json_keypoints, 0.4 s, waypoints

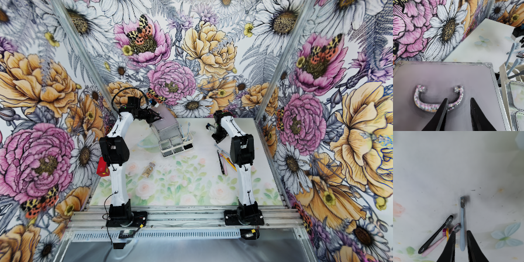R 455 -213 80, 4 1 -100, 70 -71 2, 18. L 578 196 202, 45 -70 -55, -84 -55 2, 34. Camera -149 -51 902, 65 -1 -76, -1 -100 0
{"right": {"points": [449.8, -215.0, 199.5, 441.2, -199.8, 79.3, 468.0, -226.9, 80.0]}, "left": {"points": [524.2, 280.4, 268.8, 555.6, 181.5, 202.8, 600.4, 210.9, 202.0]}}

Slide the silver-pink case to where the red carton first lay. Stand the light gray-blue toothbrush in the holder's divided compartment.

{"right": {"points": [448.7, -220.6, 196.2, 429.7, -210.8, 76.6, 456.8, -237.3, 76.1]}, "left": {"points": [524.3, 280.4, 268.8, 555.4, 181.5, 202.7, 600.5, 210.9, 201.8]}}
